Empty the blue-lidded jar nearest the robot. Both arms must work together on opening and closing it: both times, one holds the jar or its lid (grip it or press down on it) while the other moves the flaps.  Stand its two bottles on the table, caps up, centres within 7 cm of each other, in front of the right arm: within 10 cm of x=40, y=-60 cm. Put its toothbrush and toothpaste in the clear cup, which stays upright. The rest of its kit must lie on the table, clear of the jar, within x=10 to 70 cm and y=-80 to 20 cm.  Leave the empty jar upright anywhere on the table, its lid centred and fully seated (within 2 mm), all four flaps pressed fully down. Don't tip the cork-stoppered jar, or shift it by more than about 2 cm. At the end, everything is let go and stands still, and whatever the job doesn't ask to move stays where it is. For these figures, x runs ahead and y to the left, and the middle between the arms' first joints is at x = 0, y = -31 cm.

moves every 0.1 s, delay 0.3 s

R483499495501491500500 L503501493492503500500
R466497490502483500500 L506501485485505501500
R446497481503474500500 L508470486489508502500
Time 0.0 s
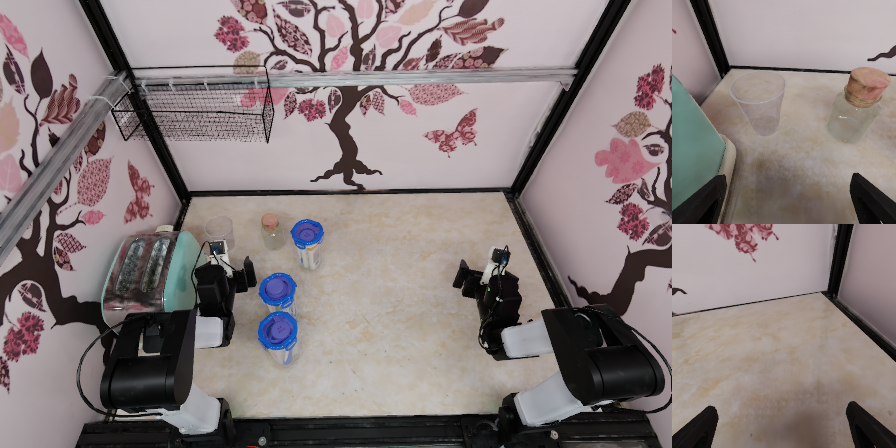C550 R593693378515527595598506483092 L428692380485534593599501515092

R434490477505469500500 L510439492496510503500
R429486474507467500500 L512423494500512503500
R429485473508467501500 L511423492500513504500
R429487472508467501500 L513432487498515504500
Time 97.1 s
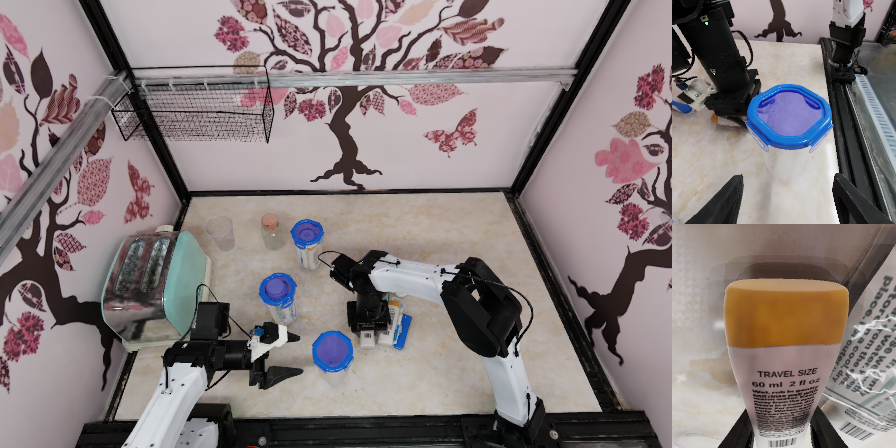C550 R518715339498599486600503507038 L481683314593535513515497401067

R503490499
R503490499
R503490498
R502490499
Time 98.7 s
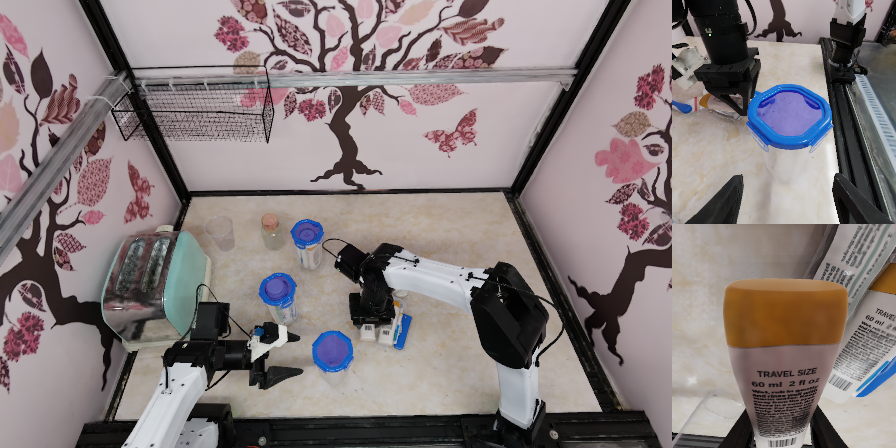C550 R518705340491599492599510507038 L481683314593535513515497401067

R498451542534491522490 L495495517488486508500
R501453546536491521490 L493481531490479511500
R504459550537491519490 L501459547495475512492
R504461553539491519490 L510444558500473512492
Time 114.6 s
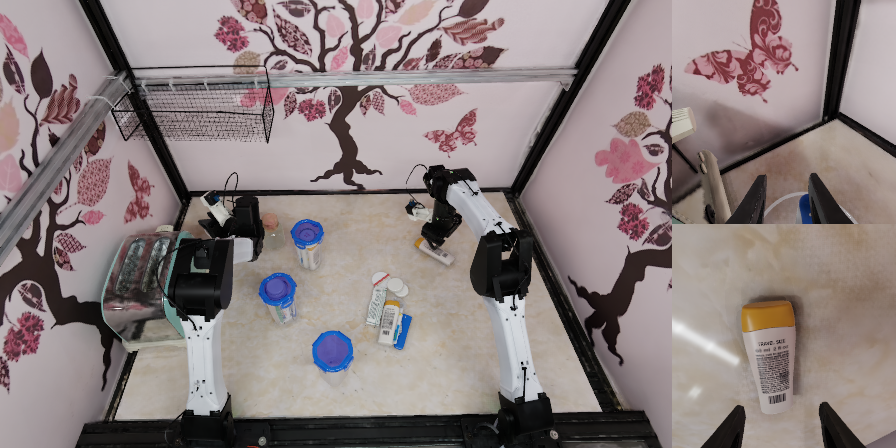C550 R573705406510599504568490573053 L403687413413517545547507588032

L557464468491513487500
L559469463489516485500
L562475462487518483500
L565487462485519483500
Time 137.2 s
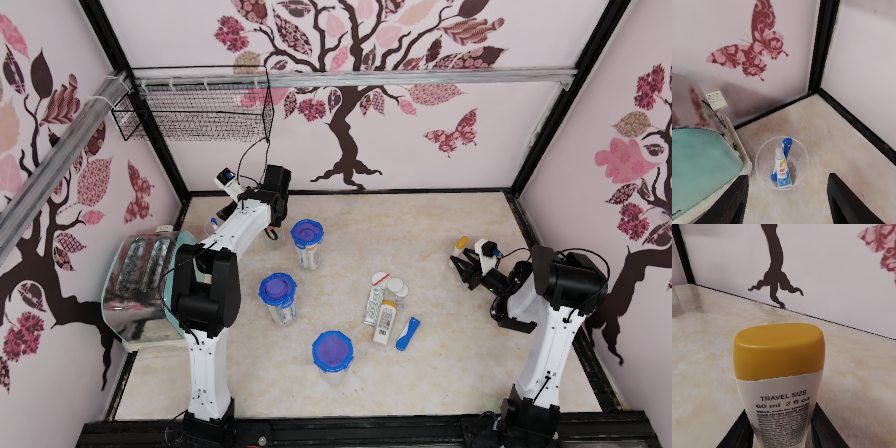C550 R584704396437507577577496563039 L425669407420541543548501588059

hold
hold
hold
R500500500499500500508
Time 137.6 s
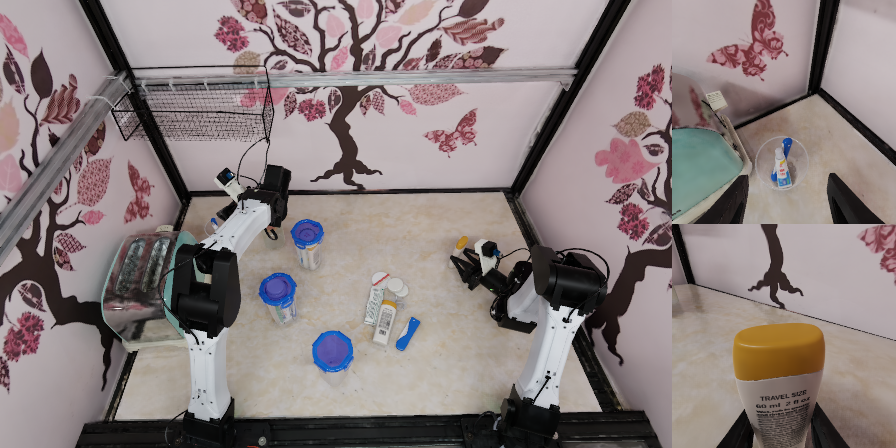C550 R584704396437507578577496563039 L425669407420541543548501588059

hold
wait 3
R500501500499500500514
hold
R500500500500500500496
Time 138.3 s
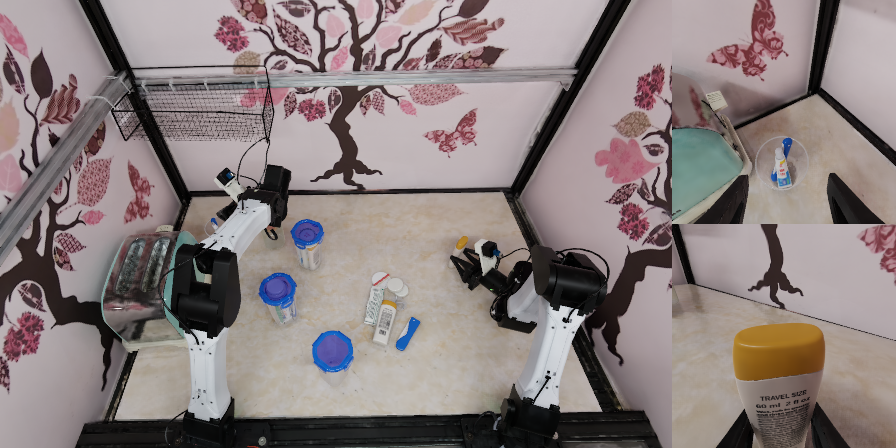C550 R584704396437507578577496563040 L425669407420541543548501588059

R500499500500500500488
R500498500501500500492
hold
R500498500
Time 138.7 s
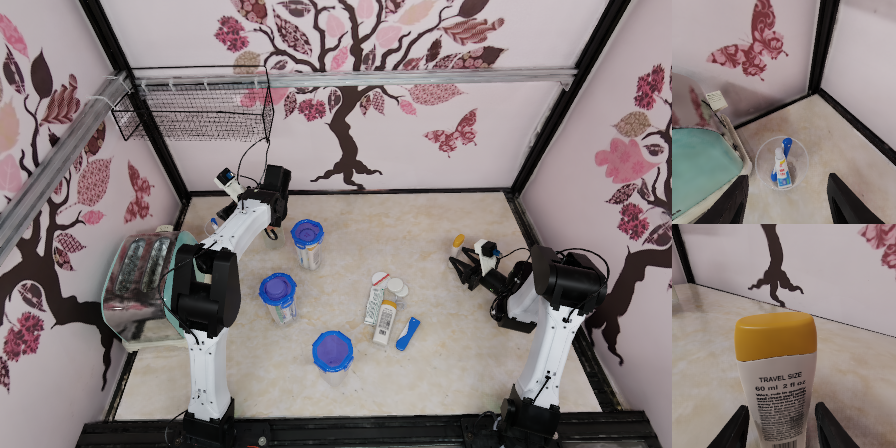C550 R584705396437508577577497563045 L425669407420541543548501588059

hold
hold
hold
hold
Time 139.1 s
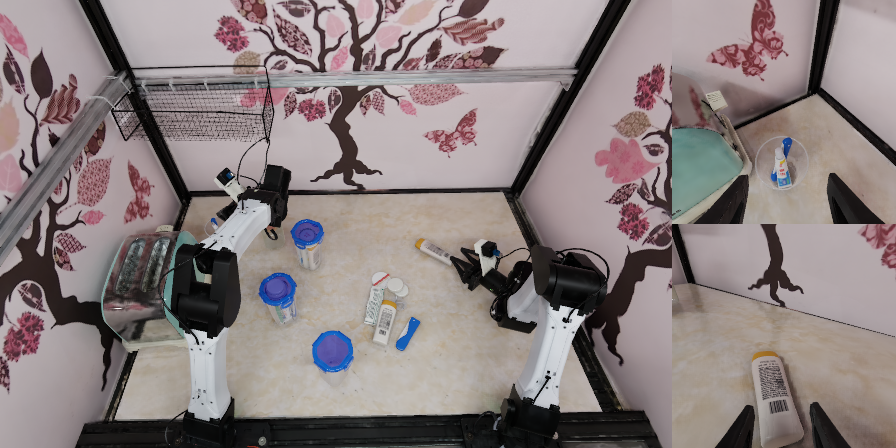C550 R584705396437508577577497563040 L425669407420541543548501588059

hold
hold
R500500500500500500515
R500500500500500500515
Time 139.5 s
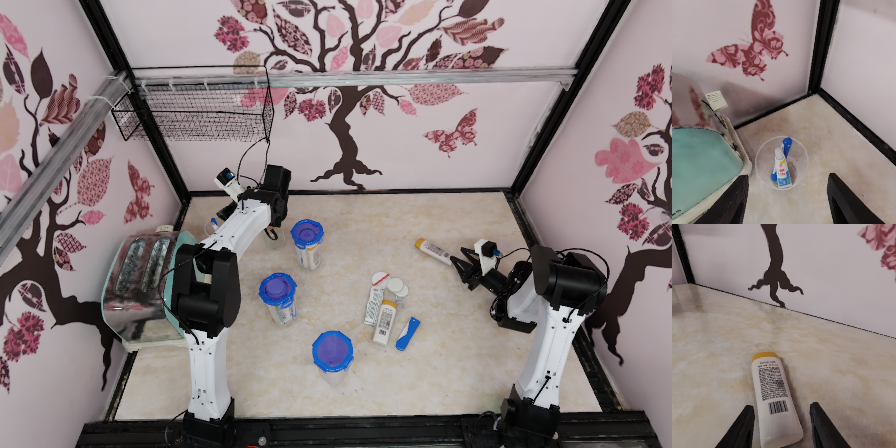C550 R584705396437508577577496563040 L425669407420541543548501588059

R500500500500500500509
hold
hold
hold
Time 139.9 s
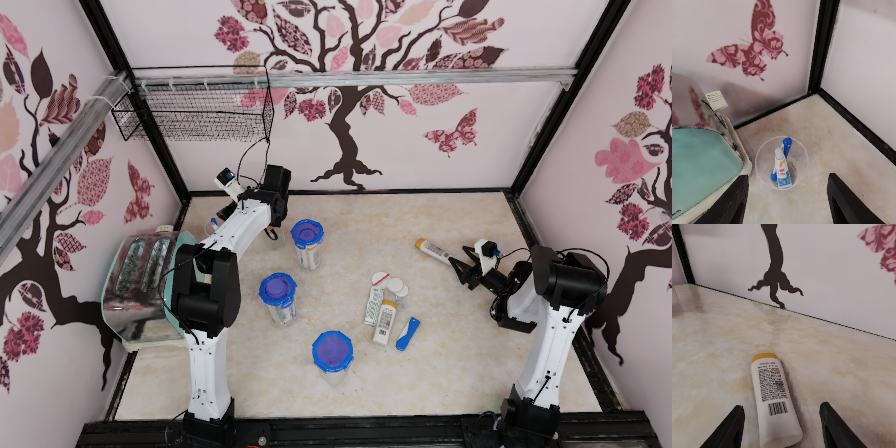C550 R584705396437507578577496563054 L425669407420541543548501588059

R499500499500500500521
R498500498500499500521
R500499494500498500516
R502498490500497500506
R509496480500496500500
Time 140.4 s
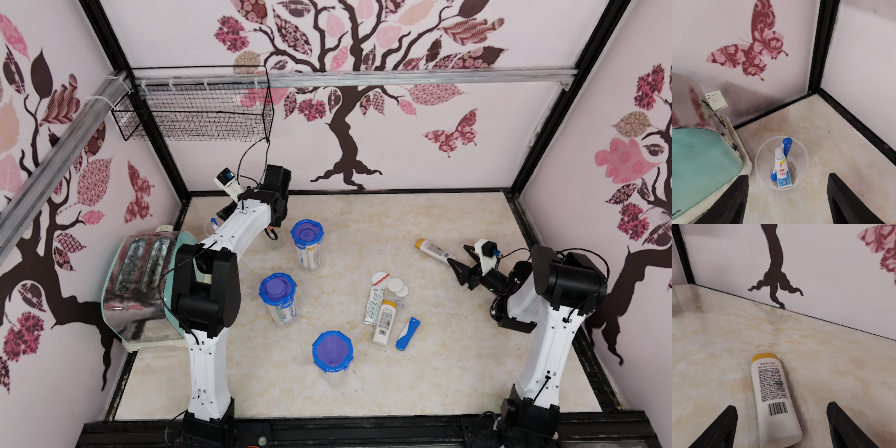C550 R584705396437507578577496563070 L425669407420541543548501588059

R514492472500495500500
R528498468494501502500
R536507467487507505500
R516512462476509508500
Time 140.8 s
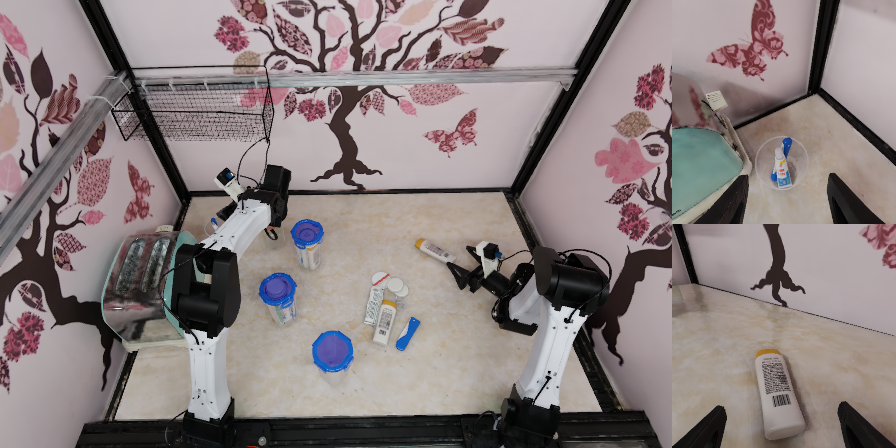C550 R585705393436508577577497564080 L425669407420541543548501588059

R491514458467510510500
R466510458463508510492
R457512461460507509492
R460519460457510508490
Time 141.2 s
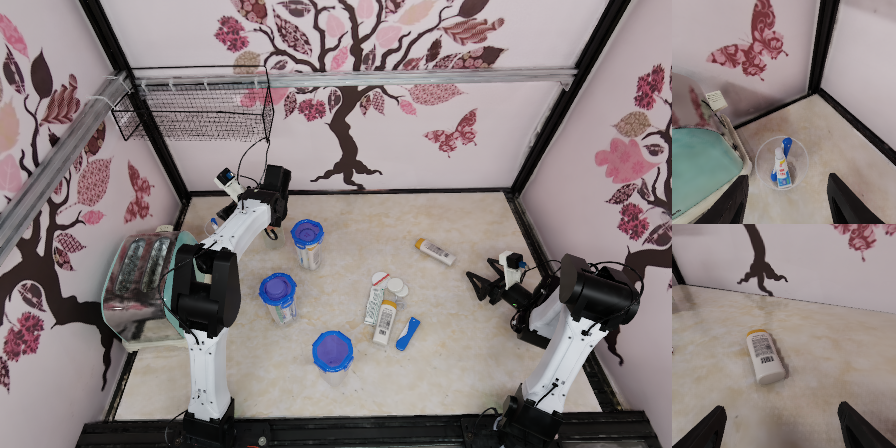C550 R596705383444515581583509556080 L425669407420541543548501588059

R466525455454513507494
R470525452454514504492
R472524451455515502495
R472522453456515500493
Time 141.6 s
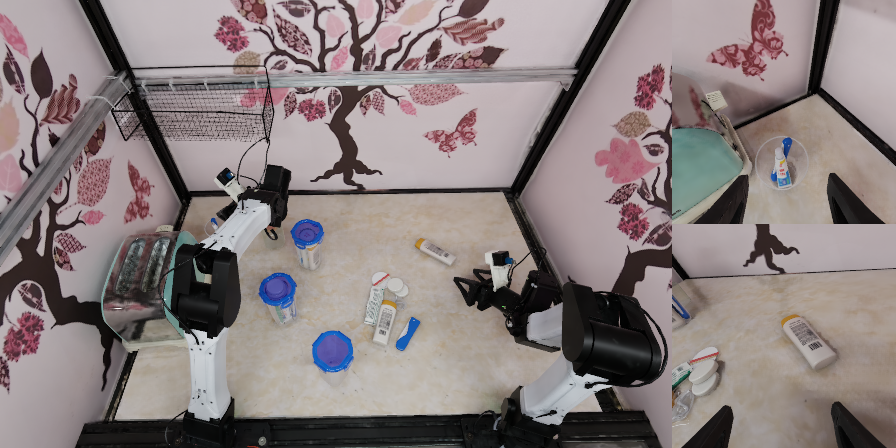C550 R582700373446534577584527547070 L425669407420541543548501588059

R473517457458515499495
R473512461460515497493
R473510462461515495495
R472510462462515493493
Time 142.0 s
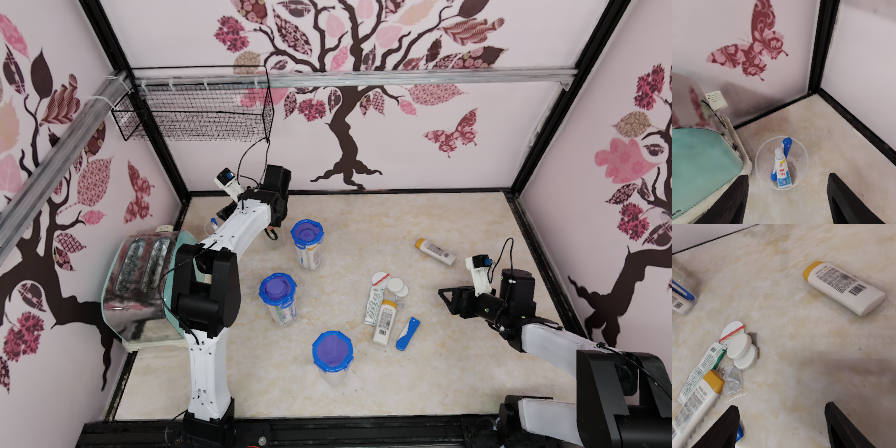C550 R570701362451558565587541529061 L425669407420541543548501588059

R473509462463515491495
R473511463462514489500
R473512462462514487500
R472510466464512485500
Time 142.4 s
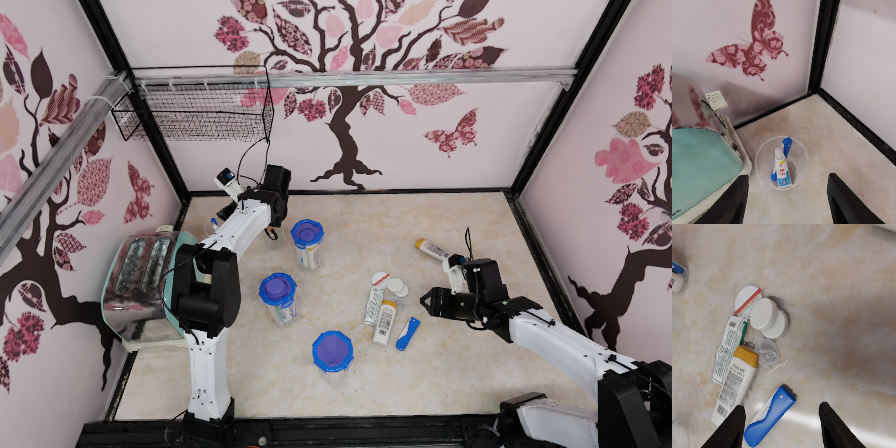C550 R556699353457578546589544509052 L425669407420541543548501588059

R471508468466511484500
R473508475471509485500
R476508478474508485500
R482509482479507487500
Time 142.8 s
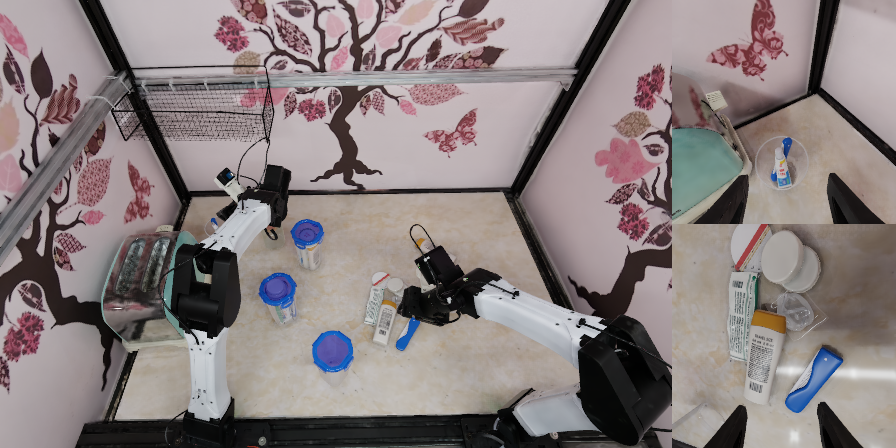C550 R541700346468592521593535491051 L425669407420541543548501588059

R486508486483505488500
R493508487487504491500
R497508488489502492500
R503507487491501494500
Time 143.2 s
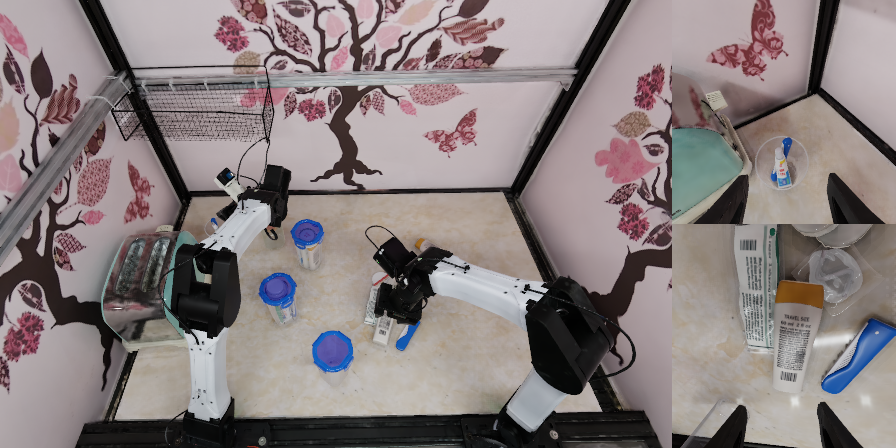C550 R529701343478597503595522480051 L425669407420541543548501588059

R505505488492501495500
R506503489494500496500
R505503490494500496500
R505503491495500496500
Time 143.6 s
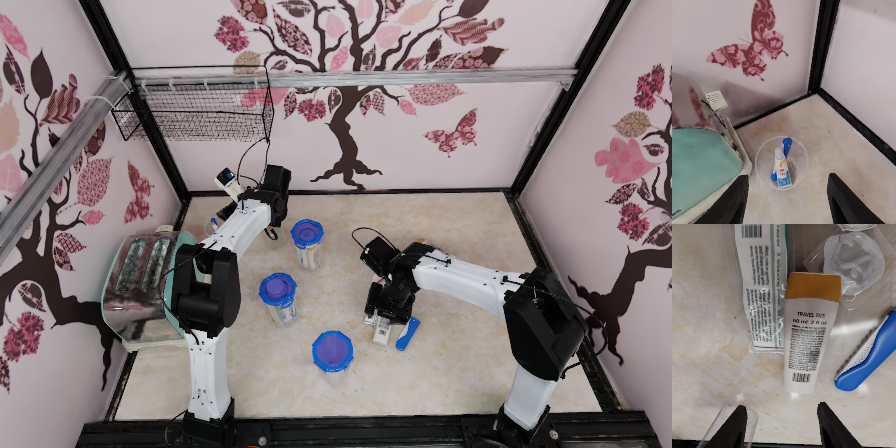C550 R526703343482598499596518476051 L425669407420541543548501588059

R505503491495500496500
R504503491496499497500
R503502493497499498500
R502500496
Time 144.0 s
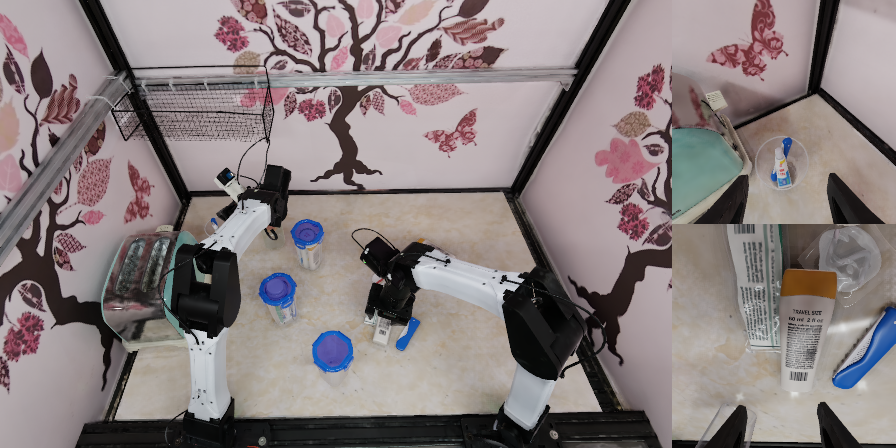C550 R527703342483598497596516475051 L425669407420541543548501588059

hold
hold
hold
hold
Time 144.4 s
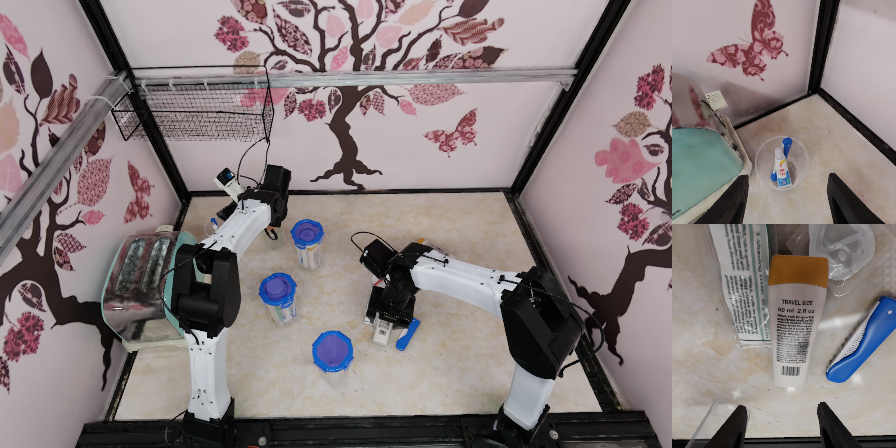C550 R528703340485599494596513475051 L425669407420541543548501588059

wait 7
R499511500497503497500
R500522498494505494500
R500529497492505493500
R502530495492504492500
R500523496494503494500
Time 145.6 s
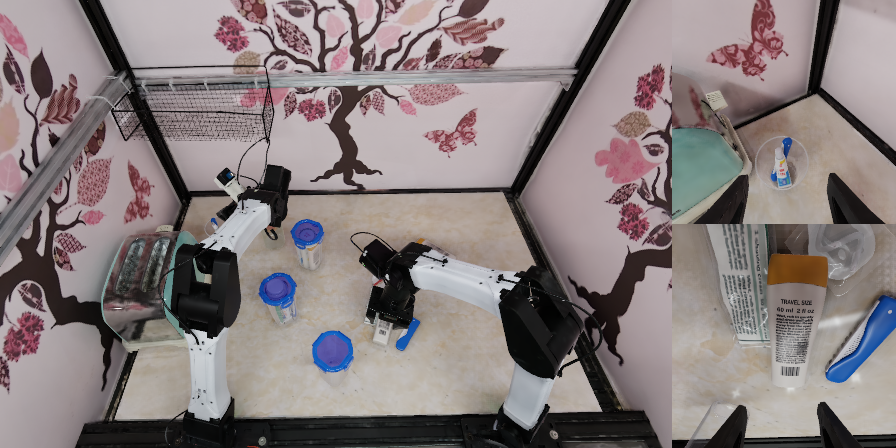C550 R527705341486599493596511475051 L425669407420541543548501588059

R499519498496502496500
R499514498497501497500
R500513498497501497500
R499508499
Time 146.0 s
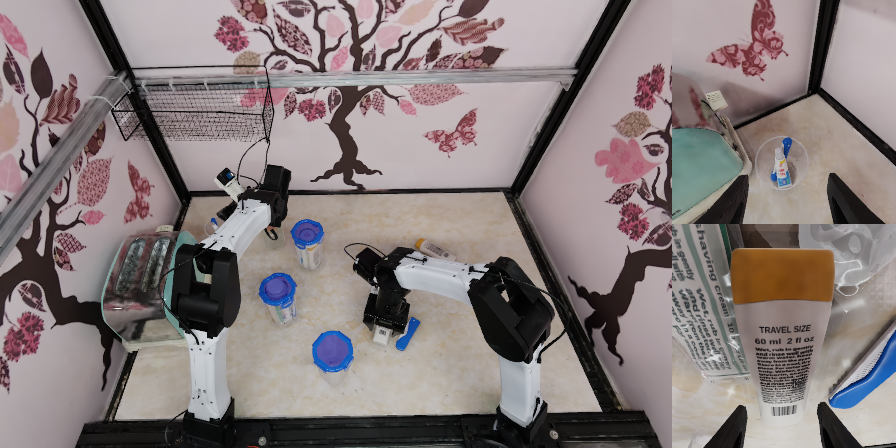C550 R528714340494599485596501472051 L425669407420541543548501588059

R499504499499500499500
R501502502
R503502504
R504502507
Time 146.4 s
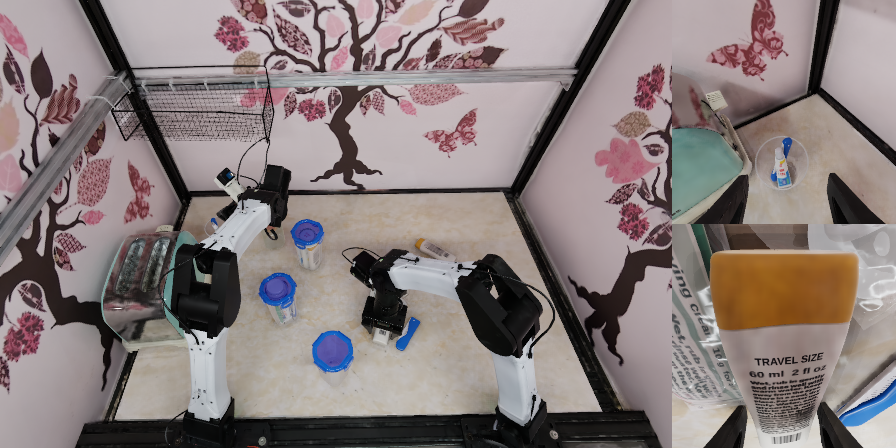C550 R528718340496598482596499472051 L425669407420541543548501588059

R505502508500500500500
R508502508
R509502509499502500500
R506503506
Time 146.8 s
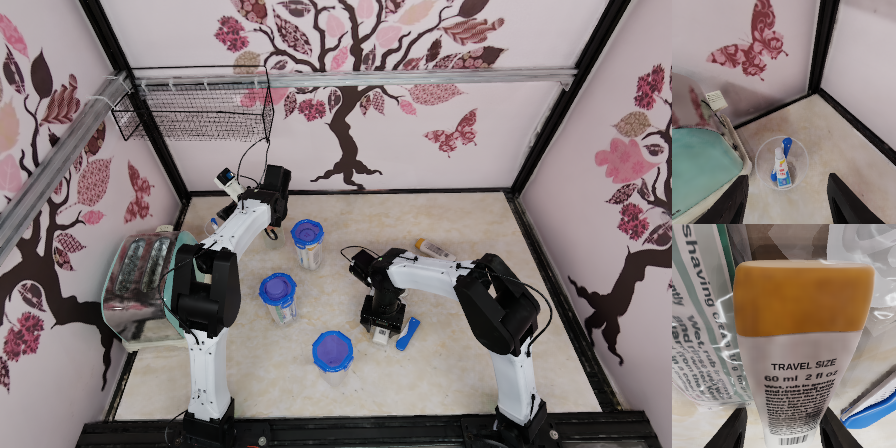C550 R527718341496598483596500472051 L425669407420541543548501588059

R504503503
R503503500
R503503500
R503503500499500499475
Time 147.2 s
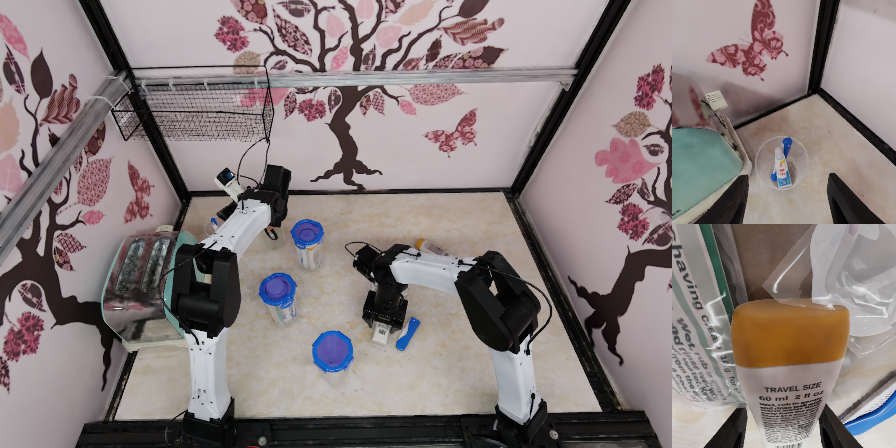C550 R528718344494598483596500471051 L425669407420541543548501588059

R503503499499500499475
R504502499499500498487
R504502499499500498488
R504502499499500498488
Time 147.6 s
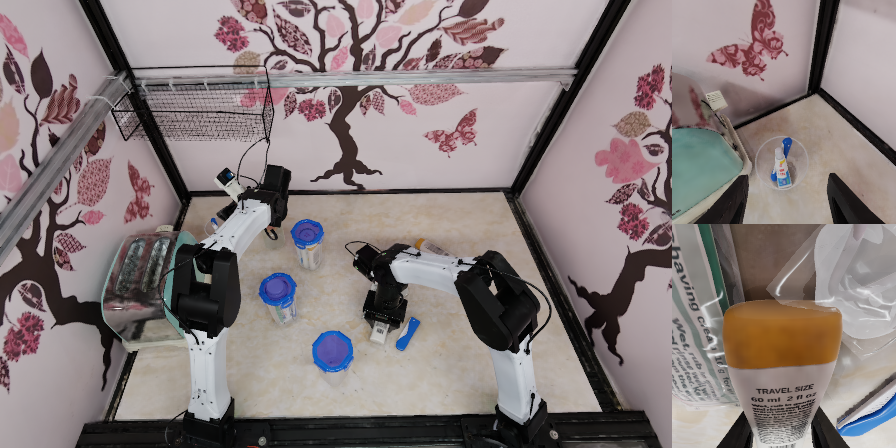C550 R528718344494598483596501471039 L425669407420541543548501588059

R504502499500500499488
R504502499
R504502499
R503497499501501500490
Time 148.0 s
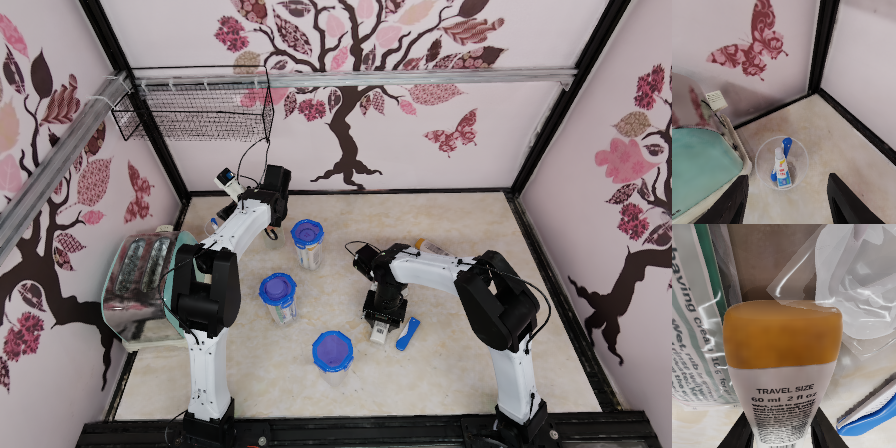C550 R528718344494598483596501471039 L425669407420541543548501588059

R503493499502501501490
R503483499504501502490
R503474499506501504490
R496461508513498509490
R488448518520496514490
R491445524528493517490
R498449525532491518490
R508458524534489516490
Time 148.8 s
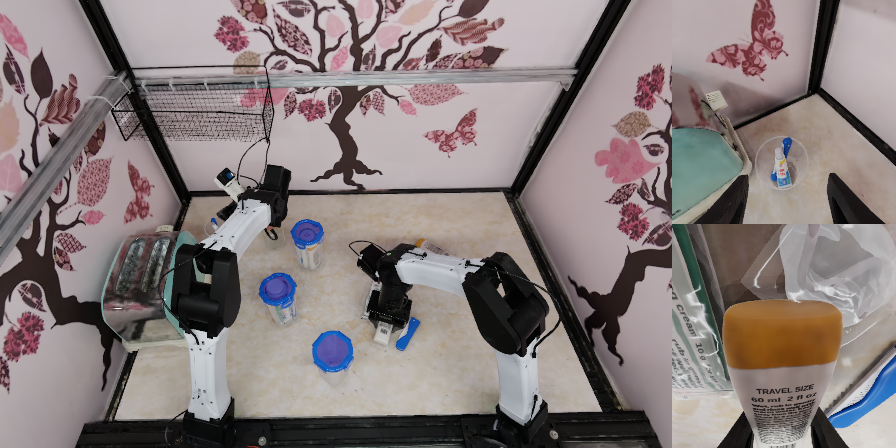C550 R530714344493599486596503472038 L425669407420541543548501588059

R510462527536489515490
R508463532538488515490
R506461534540487515490
R505459535542486514490
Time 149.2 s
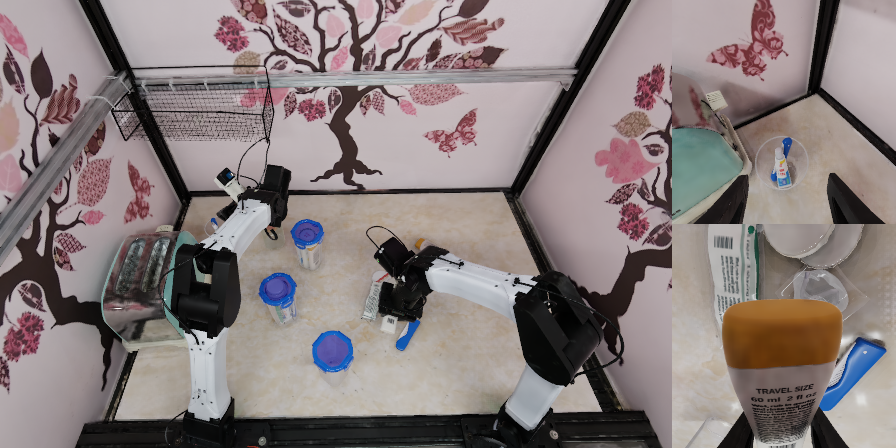C550 R534704347480598508596521481038 L425669407420541543548501588059

R505457536543486514490
R506455536544485513490
R506453537546485512490
R504451535547484511490
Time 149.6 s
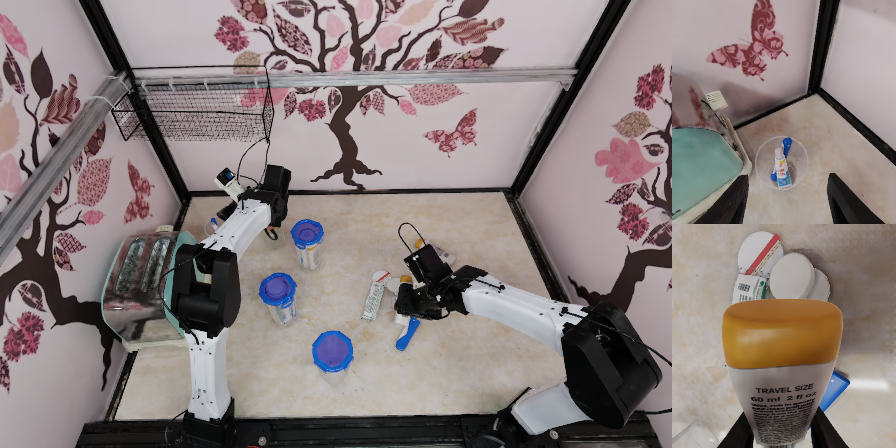C550 R542701351469590531595533499038 L425669407420541543548501588059

R502448534549483510490
R503445533550482509490
R504441533552482508490
R506439531554481505490
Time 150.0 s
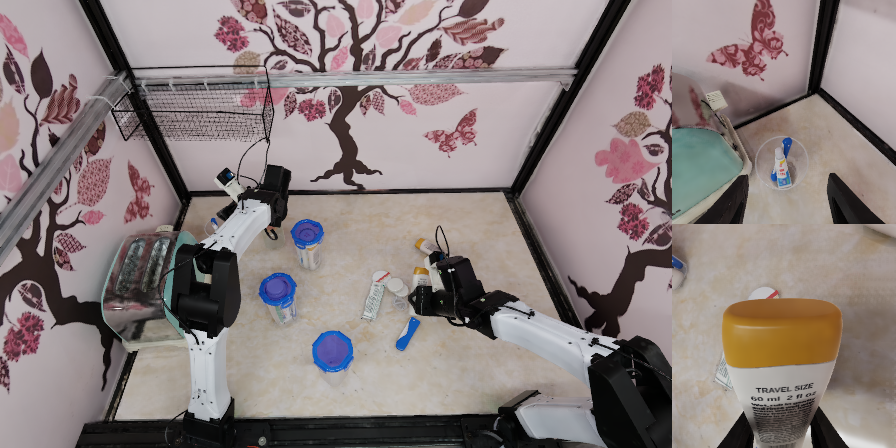C550 R550699357461575553592535518038 L425669407420541543548501588059

R506436528556481503490
R506437525556481500490
R506440521555480498490
R508455517548480497490
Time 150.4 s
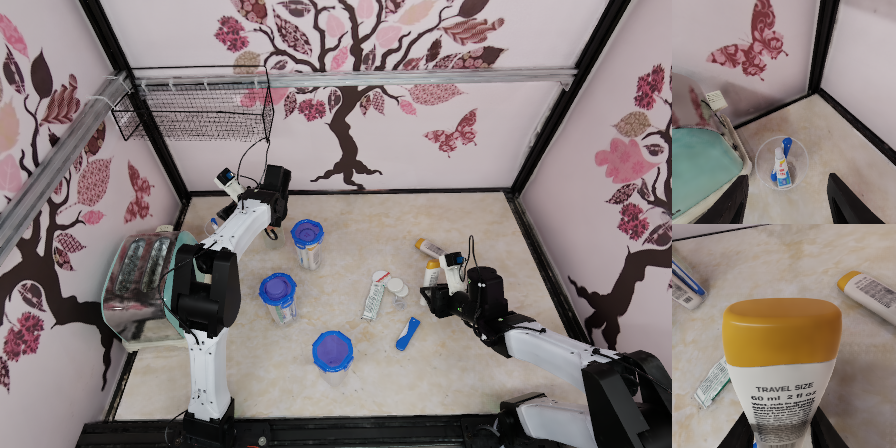C550 R558697364453554570588528538038 L425669407420541543548501588059

R510468513542481496490
R519477517535484496490
R527479522530487496490
R531476528527490497490
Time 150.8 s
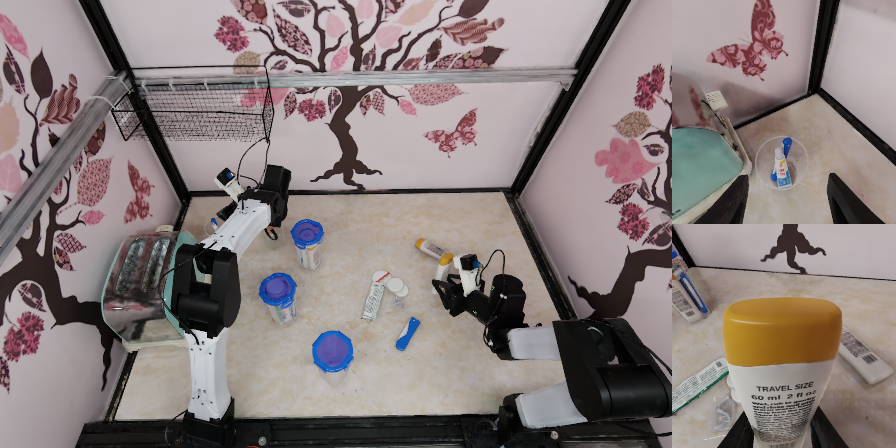C550 R566697370446532578584513553038 L425669407420541543548501588059

R531475532525492496490
R522479526521492496490
R516485520517492497490
R508484514514493497490
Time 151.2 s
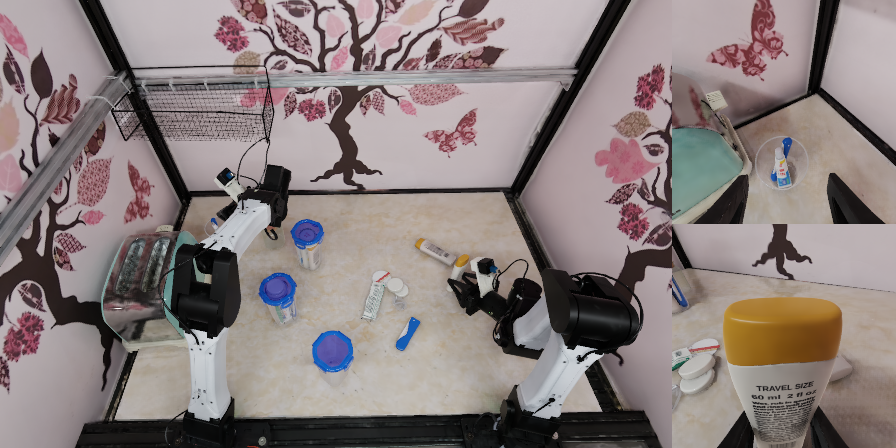C550 R580703377444524580583507556038 L425669407420541543548501588059

R504482511513493497490
R498478507513494497490
R495478505512494497490
R494478504511494498490
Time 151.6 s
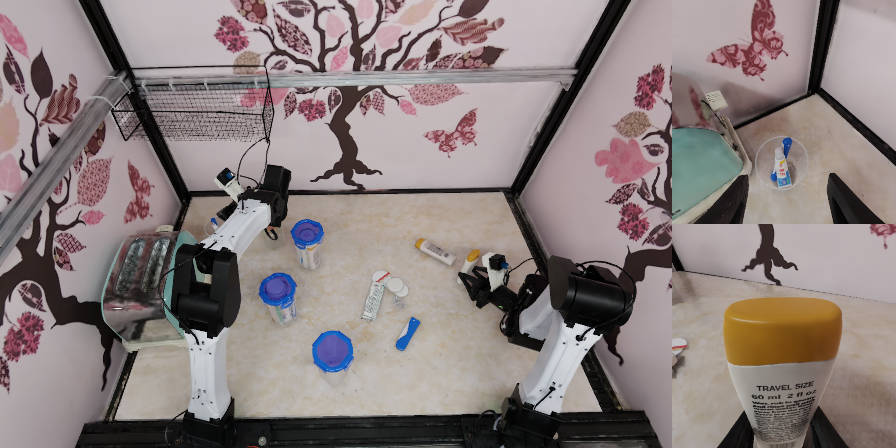C550 R588706383444520580583504556038 L425669407420541543548501588059

R494477504511495498490
R494477504511495498490
R495478504511495498490
R495480504510496498490
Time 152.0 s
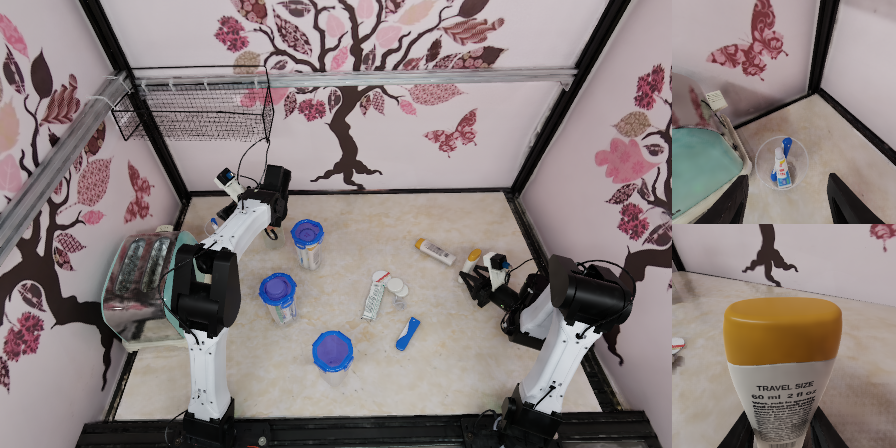C550 R588706383443519580582503557038 L425669407420541543548501588059

R496484503507497498490
R498490501504499499490
R499494501
R500495501
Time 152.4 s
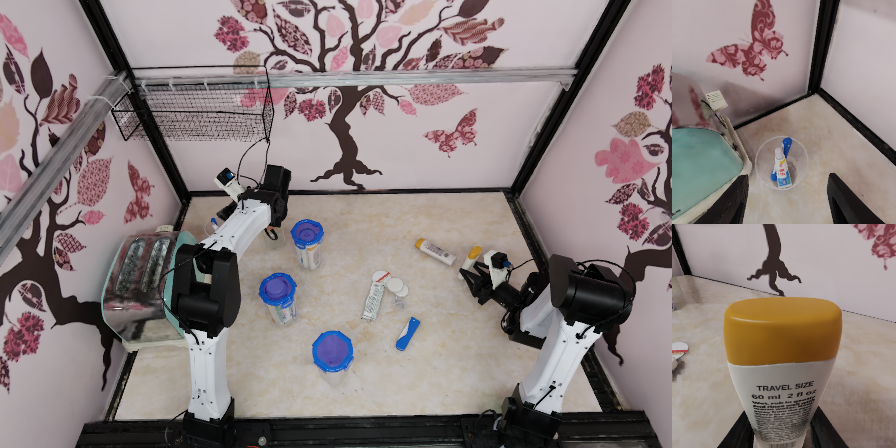C550 R588703384441514579580498560038 L425669407420541543548501588059

R500496501
R500497501
R500498500
hold
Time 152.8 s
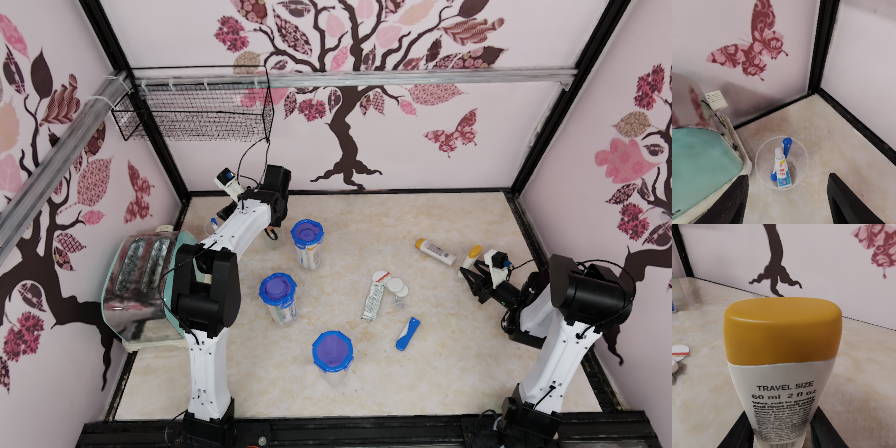C550 R587702384441513579580496560038 L425669407420541543548501588059

hold
hold
hold
hold
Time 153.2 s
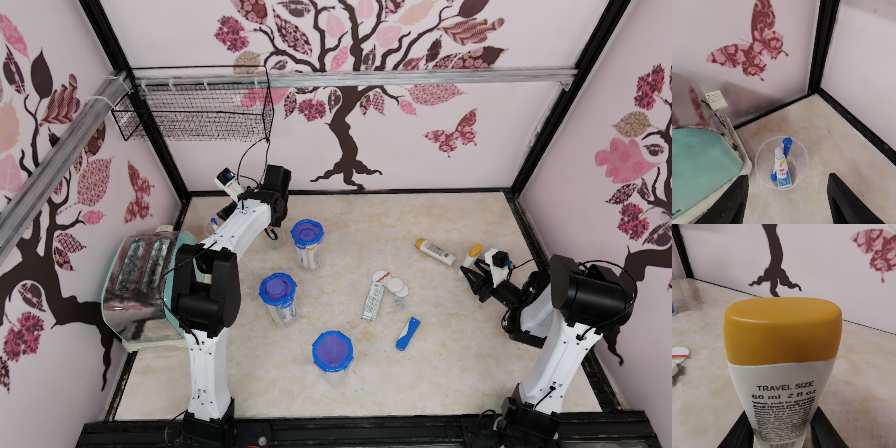C550 R587700384441512579580495560038 L425669407420541543548501588059

hold
R500506500498500501490
R500511500497500503490
R500515500496500503490
R500519500496500503490
R501518500497500502490
R501515501
R501512501
R501512501499500500490
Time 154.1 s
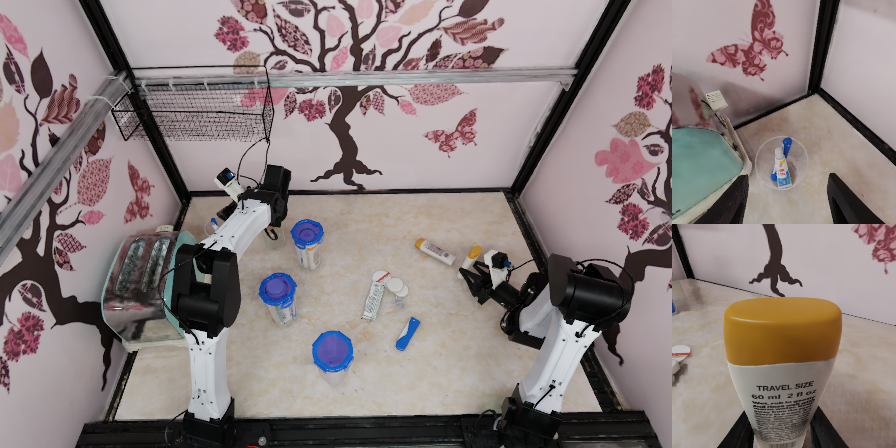C550 R587703384440513579580499560038 L425669407420541543548501588059

R500511500
R500509501
R501508501
R501508501
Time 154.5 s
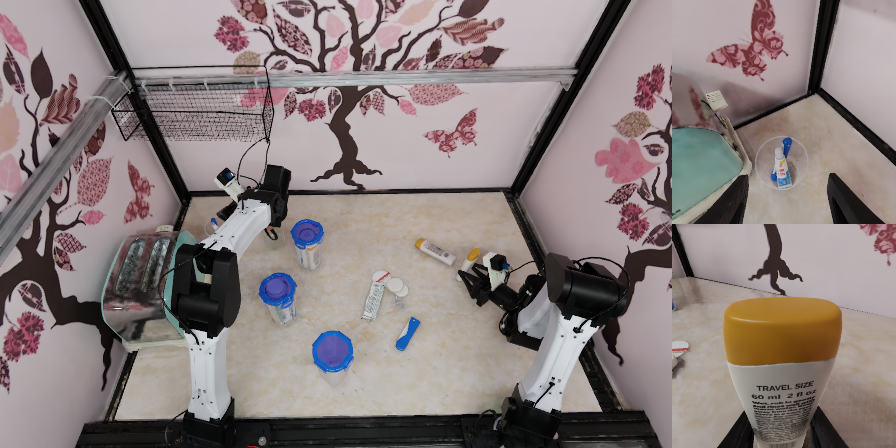C550 R587706384440514579580500560038 L425669407420541543548501588059

R501508500
R501508500
R501507500
R501503501
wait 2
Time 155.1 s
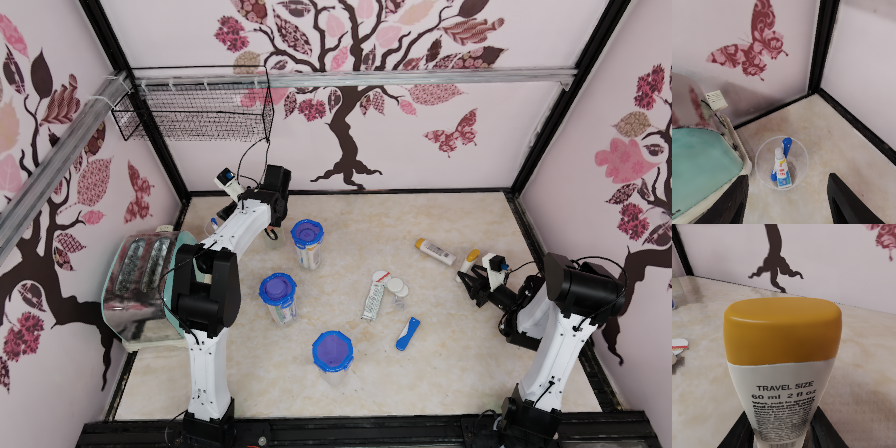C550 R587707384440515579580501560038 L425669407420541543548501588059

hold
hold
hold
R500502499501500500490
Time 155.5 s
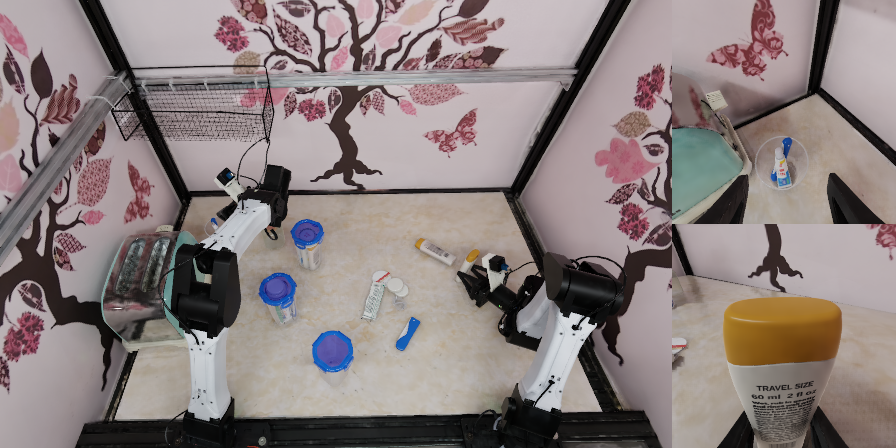C550 R587708384440514579580501560038 L425669407420541543548501588059

R500503500
R500504499
R500504500
R500504499
R499504499
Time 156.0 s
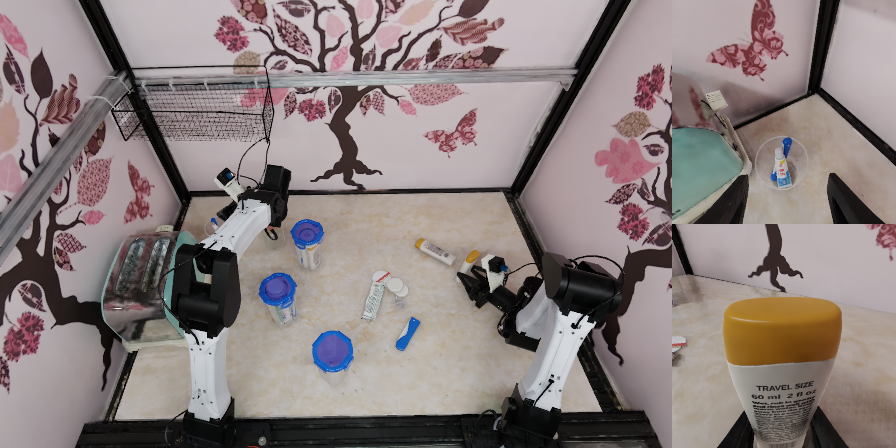C550 R587708384440514579580500560038 L425669407420541543548501588059

R499504499497500502490
R499504499497500502490
R500504499497500502490
R500504499497500502490
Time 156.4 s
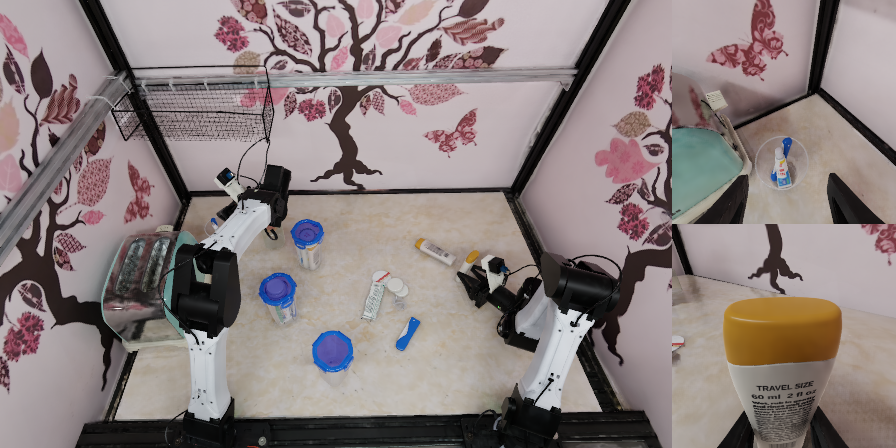C550 R587708385440512579580498560038 L425669407420541543548501588059

R500504499497500502490
R499504498497500502490
R499504498497500502490
R499504498
R499504498
R499504498
R499504498
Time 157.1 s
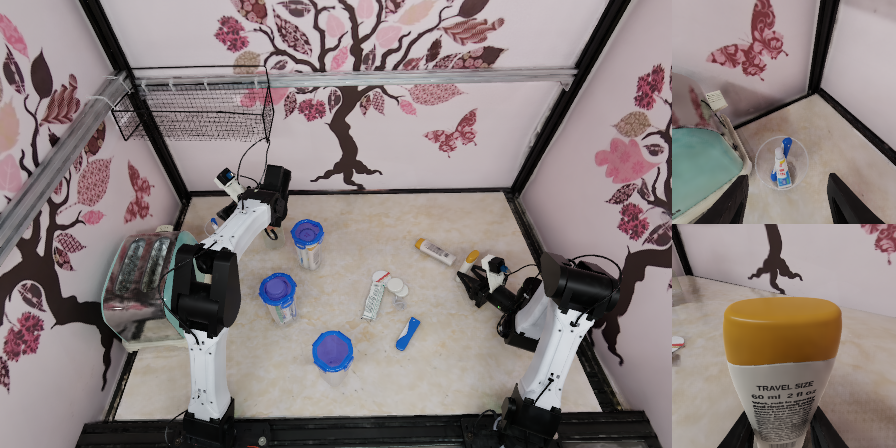C550 R587708385440512579580499560038 L425669407420541543548501588059

R499504498
R499504498
R500504498
R500504498
R499504498
R499504498
R499503498
R499503498
R499503498
R499503499
R500503499
R499503499
R500503499
R499502499
R500501499
R500500499
R500499499
R499498499
R499498499
R499498500
R500497500
R500497500
R500497500
R500497500
R500497501
R500497500
R500497500
R500497500
R500497500
R500497500
R500496500501500500490
R500494501
R500494501
R500494501
R500494500
R500494500
R500494501
R500494501
R500494501
R501494501
R501494501
R500494501
R500494501
R500494501
R501494501501500500540
R500494500501500500540
R501490502503500499534
